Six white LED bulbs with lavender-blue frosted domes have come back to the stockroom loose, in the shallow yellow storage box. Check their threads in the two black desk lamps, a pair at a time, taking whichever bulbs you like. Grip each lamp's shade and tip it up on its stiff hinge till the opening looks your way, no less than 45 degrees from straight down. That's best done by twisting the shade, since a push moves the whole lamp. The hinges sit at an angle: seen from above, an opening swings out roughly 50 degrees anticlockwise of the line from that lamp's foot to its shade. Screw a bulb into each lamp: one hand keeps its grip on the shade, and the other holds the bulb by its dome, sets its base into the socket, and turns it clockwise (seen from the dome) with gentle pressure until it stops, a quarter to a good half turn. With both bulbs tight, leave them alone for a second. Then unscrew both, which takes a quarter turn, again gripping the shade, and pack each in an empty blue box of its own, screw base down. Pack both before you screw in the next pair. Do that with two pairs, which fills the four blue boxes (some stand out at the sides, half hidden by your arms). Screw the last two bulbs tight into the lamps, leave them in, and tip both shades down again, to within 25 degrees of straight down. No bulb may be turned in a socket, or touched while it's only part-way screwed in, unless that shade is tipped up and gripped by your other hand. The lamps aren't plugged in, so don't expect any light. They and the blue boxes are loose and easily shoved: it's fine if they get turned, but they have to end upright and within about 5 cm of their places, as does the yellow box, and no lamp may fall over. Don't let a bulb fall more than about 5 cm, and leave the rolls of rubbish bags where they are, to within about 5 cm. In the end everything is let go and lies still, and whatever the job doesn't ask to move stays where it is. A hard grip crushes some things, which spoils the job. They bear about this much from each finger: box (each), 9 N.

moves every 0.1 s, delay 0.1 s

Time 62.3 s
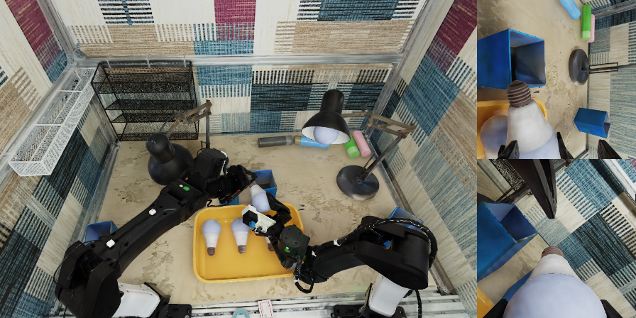C549 R520679366467500595563426522064 L510663371570549551557418502056

R479483496511494484500 L498458483521517483500
R474482493514492480500 L495458481522516483500
R471483491515491478500 L492460479523516484500
R470483490516492477500 L490461477525516485500
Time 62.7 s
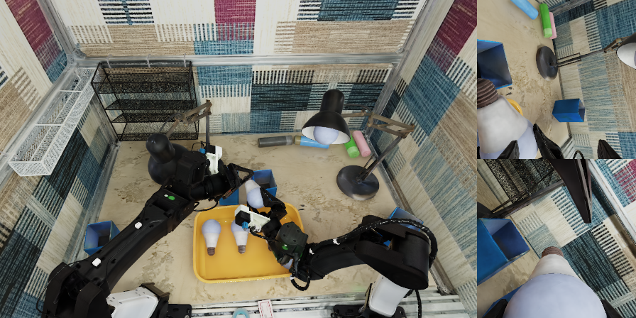C549 R515673365463495593554417517064 L508653368581531549544412482056

R470484490517492477500 L488460476527515486500
R471485489517493476500 L486462474528514488500
R471487489518493476500 L485463472529514490500
R471489488518494476500 L483465471531512492524
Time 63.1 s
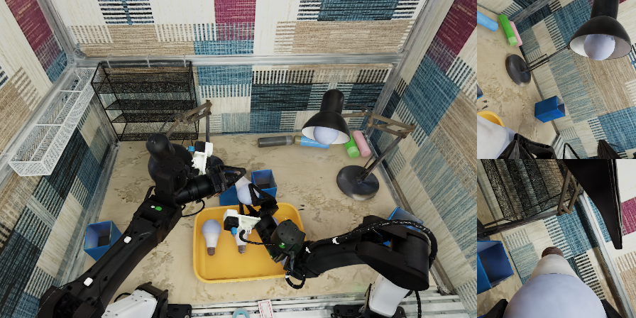C549 R506663363455487588535406504064 L502641362590507544528415456056

R470490488519495476500 L482467470531511494524
R472491488519495477500 L478471471532508496513
R473491488519496478500 L475474472532506497500
R477494489517497480500 L470479475531502499500
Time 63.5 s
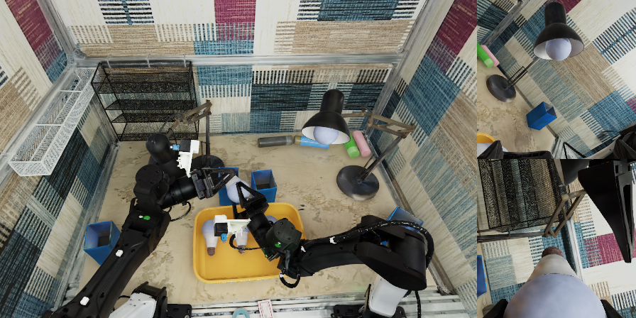C549 R499657360448480583517402487064 L495631356592490539521430432080

R479496490515497483500 L467483477530499501500
R483501491511498486500 L466487479529496504500
R486504493508498489500 L466491481528494506500
R488506494505498492500 L468496483525492508500
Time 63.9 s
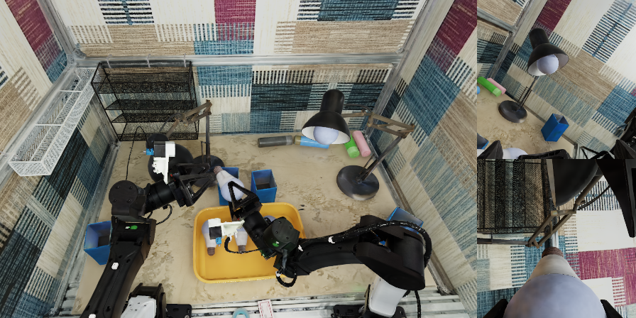C549 R495653358445477580506403476064 L483626351589481541528452417080

R490508496503498494500 L469500484523490509500
R491510496502498495500 L471503486521489510500
R492510496501498496500 L472505487519487511500
R492510497501498496500 L473507490517486512500
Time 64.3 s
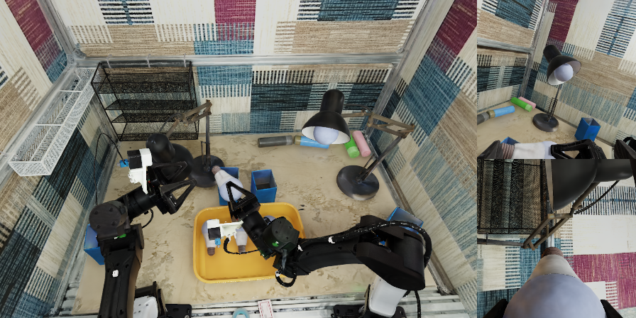C549 R494653357444476580504404474064 L472625349585479549543473414080

R492511497501498496500 L474508490515485512500
R493509497500499497500 L473509493513484512500
R496505497 L472510495511484512500
R498500498 L469509503508484508500
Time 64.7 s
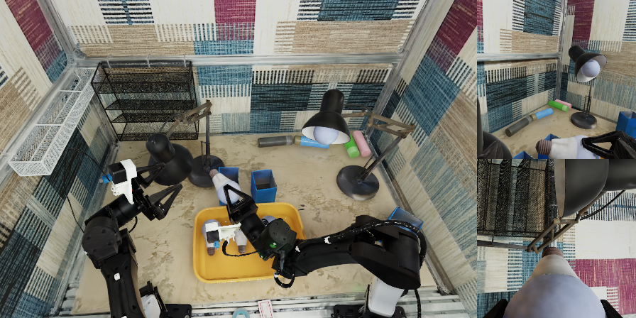C549 R492656356442478579501404474064 L461626347575481563564498423080

L467508509505485505500
R501499501 L468509514501488501500
L474507517499493498500
L481503517499497497500
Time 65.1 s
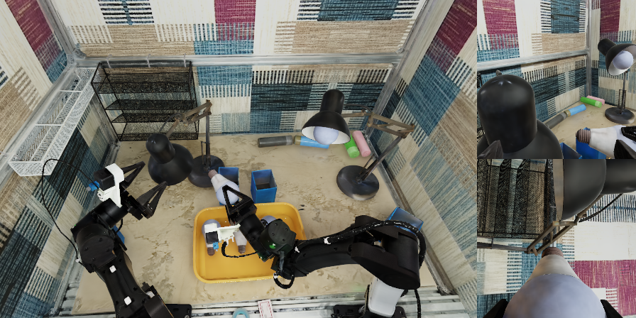C549 R492655356442478578501404473064 L451628351566482573574505433080

L486499516500499496500
L488496513501499497500
L491496511502498497500
L494494506502498498500
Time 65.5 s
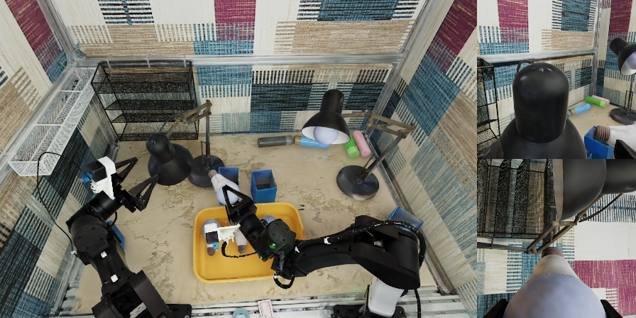C549 R492655356442478578501404473064 L446629357566482573575501434080

L496494506502499497500
L495495508501499496500
L495496510501499495500
L495495510501499496500
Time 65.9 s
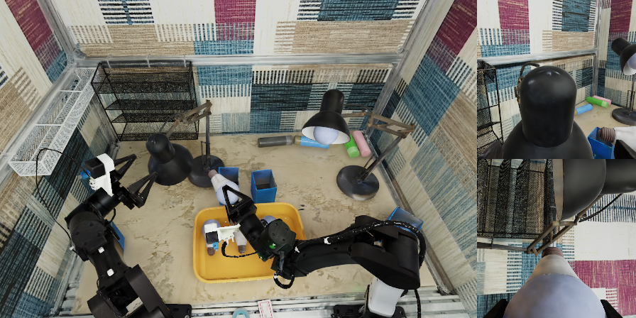C549 R492655356442478578501404473064 L445628358566482573574502433080

L495494511501499496500
L495495509501499495500
L496497506500499495500
L497498504500498496500
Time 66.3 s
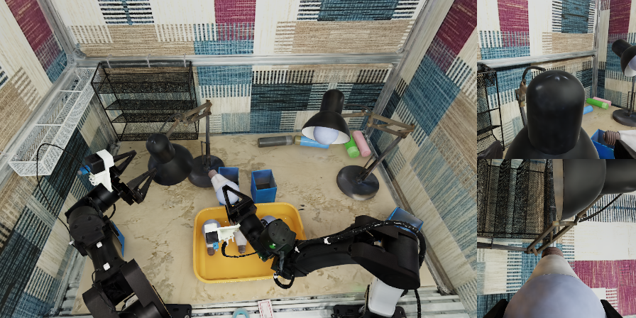C549 R492655356442477578501404473064 L445628361567481572573503432080

L498496502500498496500
L498496502500498496500
L498496501500498496500
L498496501501499497500
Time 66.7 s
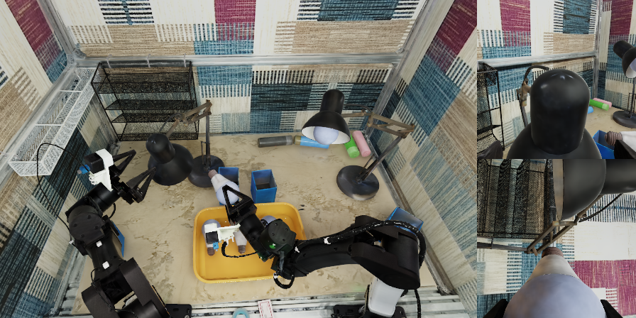C549 R492655356442477578501404473064 L444628361566480572574501433080

L499498500
hold
hold
hold
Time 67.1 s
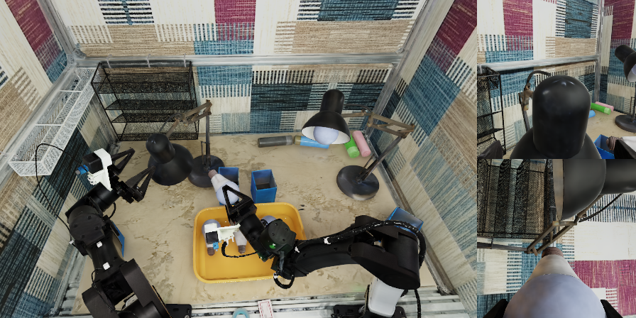C549 R492655356442477578501404473064 L444626361565478573575502434080

L500502501
L500502501
L500502501
hold
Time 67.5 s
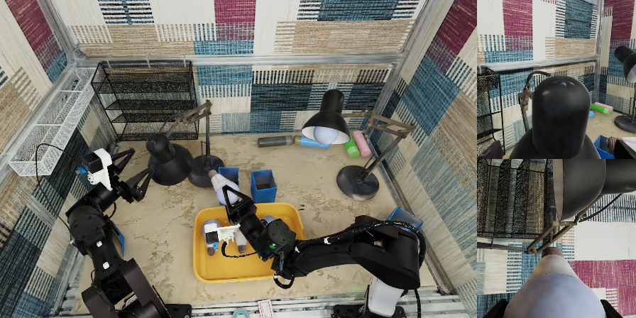C549 R492655356442477578501404473064 L444627361565478572574501433080

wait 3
L503502504501500501500
L507503507504500502500
L512502513505499503500
L513501516506498503500
L509500513504497503500
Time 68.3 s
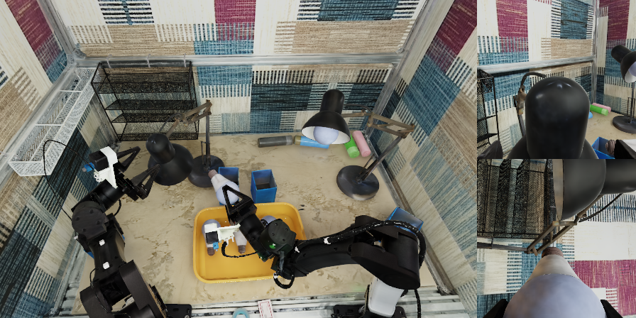C549 R492655356442477578501404473064 L449627364568476569572504431080

L505498513503496502500
L504496513502496502500
L506492511503497502500
L506490508504497503500
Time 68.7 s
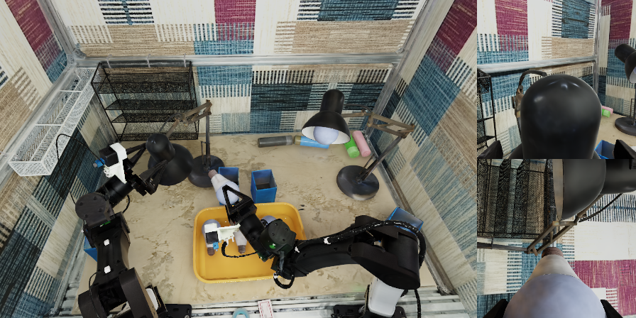C549 R492655356442477578501404473064 L451629368567477571573502432080

L505490506504497503500
L505490505504498503500
L506490504504498503500
L506489504504499503500
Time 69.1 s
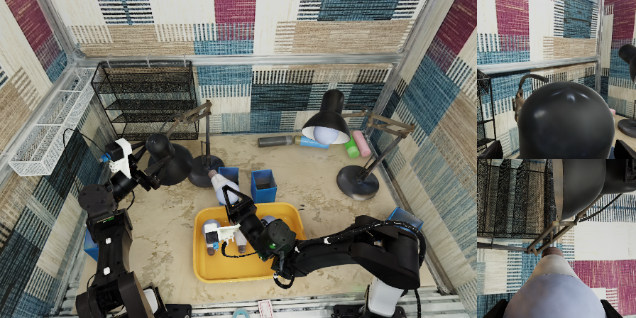C549 R492655356442477578501404473064 L453628371566477571574502433080

L504490502504499503500
L502490500504499503500
L501492499504499503500
L501492498504499503500
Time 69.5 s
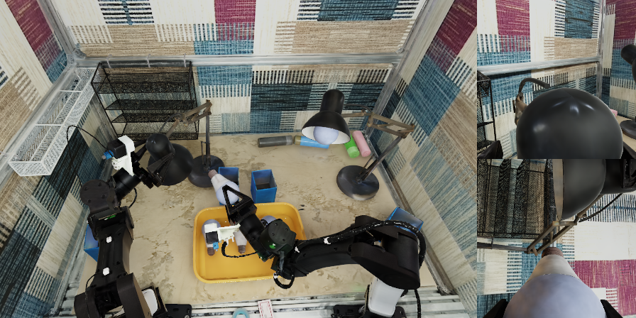C549 R492655356442477578501404473064 L453628372566477572574502433080

L502491497504500503500
L502491496504500503460
L502491496504500503460
L501494498503500502479
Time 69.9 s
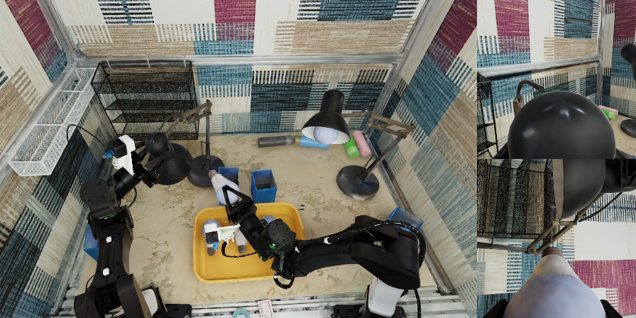C549 R492655356442477578501404473064 L454627372566477572574504433059

L500495498503500501484
L500494498503500501484
L500495498502500501484
L501495498
L501495498
L501495498
L501495498
L501495498
L501495498
L501496498500501498490
L501497498498502496490
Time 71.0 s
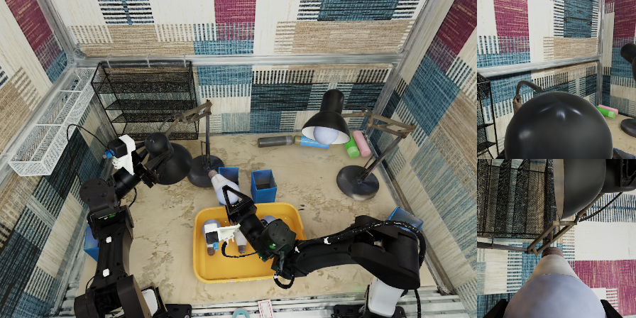C549 R492655356442478578501404473064 L454627372566477572574504433058

L501497498495502493490
L501498498491503490490
L501496498488503488490
L501495499485502486490
L500494499480502484490
L500493499478502482490
L500493500476501481490
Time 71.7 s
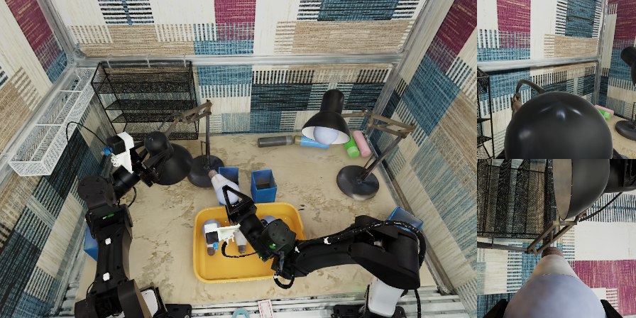C549 R492655356442478578501404473064 L453626372565481573574494433058

L500492500474501480490
L499492500473501479490
L499493500473500479490
L499493500473500478490
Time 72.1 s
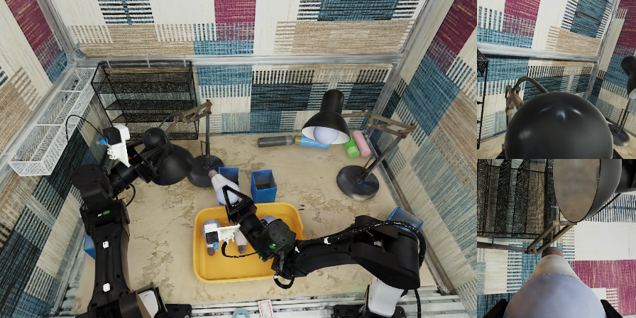C549 R492655356442478578501404473064 L453623373564487576572474436058

L499493501473500478490
L499494501472499478490
L499494501472499478490
L498495502472499478490
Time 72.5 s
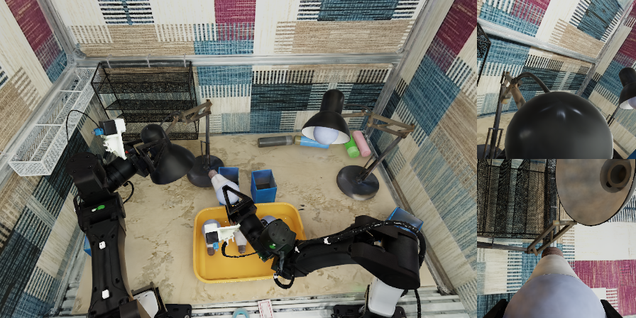C549 R492655356442478578501404473064 L452622374562494578568456442058

L498495503473499479490
L497495504473499479490
L498496504473499479490
L498497503473499479490
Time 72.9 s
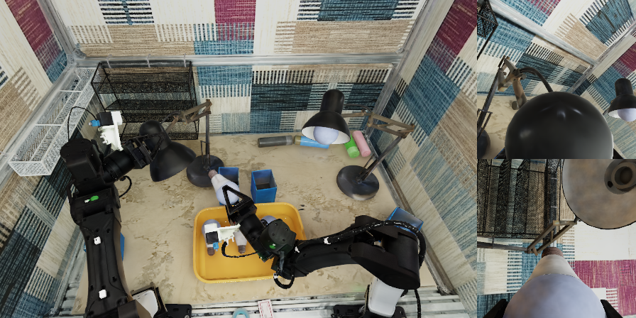C549 R492655356442478578501404473064 L451619376561503579562435455058

L499498502473499478490
L498499502472499478490
L498500502472499478490
L498501502473499479490
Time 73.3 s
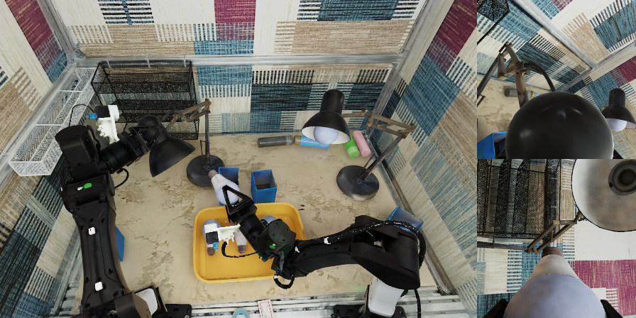C549 R492655356442478578501404473064 L450618379561511578554422469058

L498503500475499480490
R493491495502497502500 L499504498478499482490
R487483491504494504500 L499505498480499483490
R479472485505491507500 L500505497484500487490
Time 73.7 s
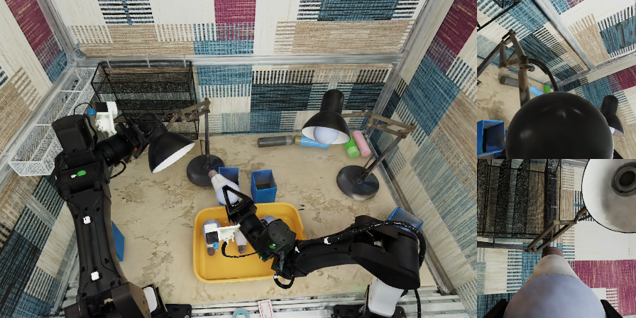C549 R492655356442477578502404473064 L450617380562516577547414480058

R474464480507488509500 L499505497488500489490
R473461478507487510500 L499504497490500491490
R477465480507488508500 L499504497492500492490
R480472484506490507500 L499504497493500493490
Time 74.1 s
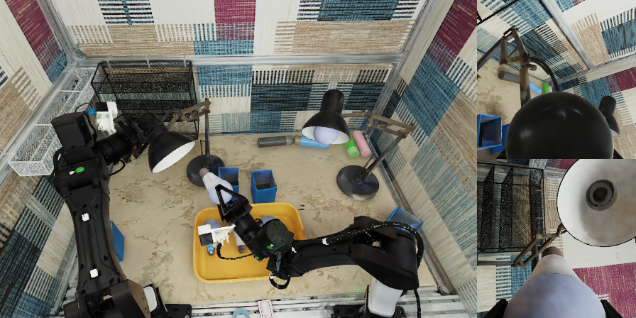C549 R487648352438470573510405470064 L450617380562518576546413483058

R482476486505491505500 L499503497494500494490
R484479487504492505500 L499503497494500494490
R486480488504493504500 L499503498494500495490
R486481490504494504500 L499502498494500494490
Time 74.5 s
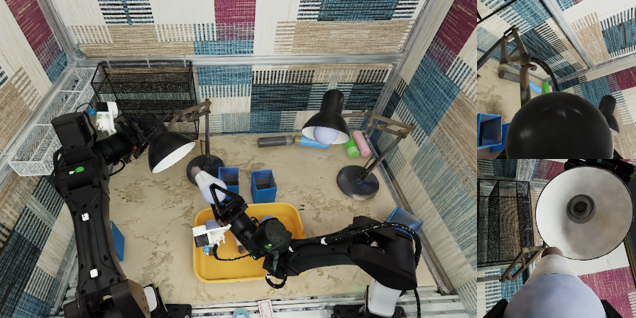C549 R483643349435465568516407467064 L450617380562518576546413482058

R487483492503494504500 L499502498494500494490
R487483492503495503500 L499502498495500494490
R487483492503495503500 L499502498495500495490
R488484493503495503500 L499502499496500496490
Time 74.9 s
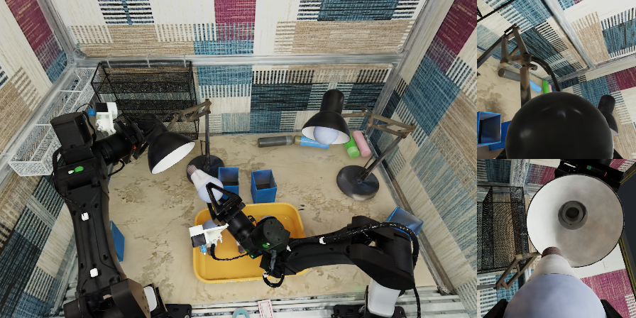C549 R481640349435462566519408466064 L450617380563518576545412484058

R490488493502496502500 L500502499496500496490
R492492494502496501500 L501502498496500496490
R493493494502497501500 L501502498496500496490
R493492494502497501500 L501502498496500496490
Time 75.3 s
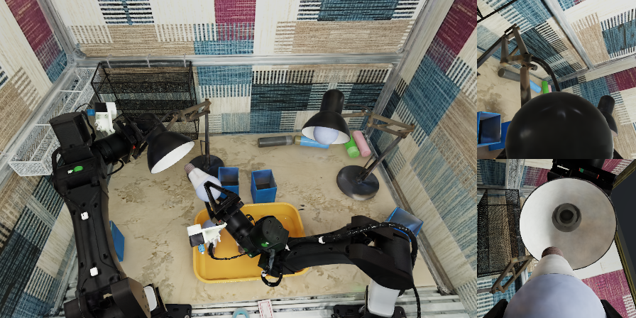C549 R481639348434461565520408466064 L449617380562518576545412484058

R493492494501497501500 L502502498497500497490
R494492495501497501500 L502502498497501497490
R496495496 L502502498497501497490
R498499499 L502502498497501497490
